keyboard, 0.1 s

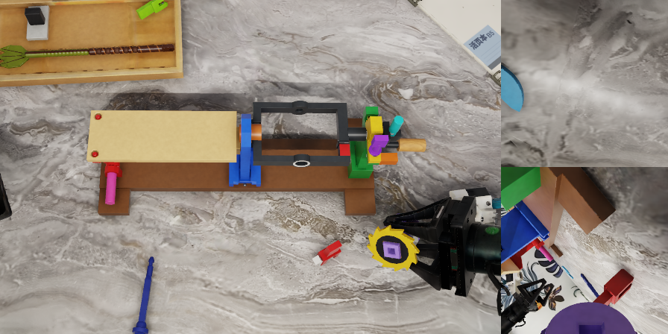R 198 765 209, -84 48 26, 21 72 -66, 40. L -319 749 214, 5 100 0, 93 -5 37, 86. Camera 834, 2 93 36, 100 -3 0

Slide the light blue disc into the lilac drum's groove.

R> x40 L> a17 f1 w1 k2 q6 l1
